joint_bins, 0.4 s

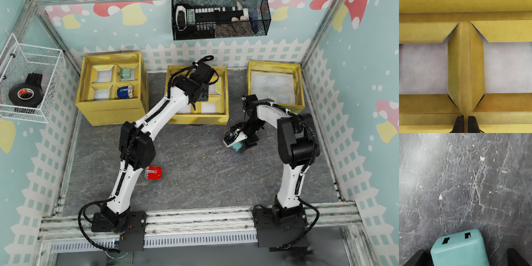R joints 12 116 74 -55 -23 -109, 311 -175 18, -19 35 -92, 88 48 0, 69. L joints -38 134 131 -57 -19 -29, 481 4 161, 56 -3 -83, -5 -100 0, 2. Camera -121 2 979, 45 -1 -89, -2 -100 0

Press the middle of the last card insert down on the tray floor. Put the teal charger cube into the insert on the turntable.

128 128 128 128 128 128 192 128 130 118 127 131 129 6
